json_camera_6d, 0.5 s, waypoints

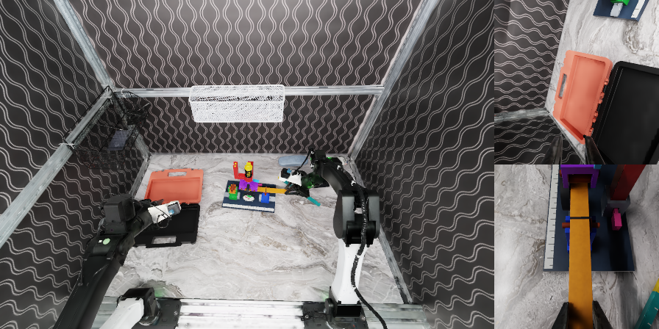R 175 114 910, -65 42 63, 13 -76 64, 19. L -304 143 747, 19 -24 95, 29 94 18, 22. Camera 870, -3 -66 -75
{"right": {"position": [0.175, 0.114, 0.910], "rotation": [-0.747, -0.497, -0.441, 0.132, -0.761, 0.635], "gripper": 0.019}, "left": {"position": [-0.304, 0.143, 0.747], "rotation": [0.936, -0.245, -0.254, 0.295, 0.938, 0.181], "gripper": 0.022}}

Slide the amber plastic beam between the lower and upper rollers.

{"right": {"position": [0.157, 0.111, 0.914], "rotation": [-0.743, -0.499, -0.447, 0.133, -0.764, 0.631], "gripper": 0.000}, "left": {"position": [-0.304, 0.144, 0.747], "rotation": [0.935, -0.245, -0.254, 0.295, 0.938, 0.179], "gripper": 0.022}}
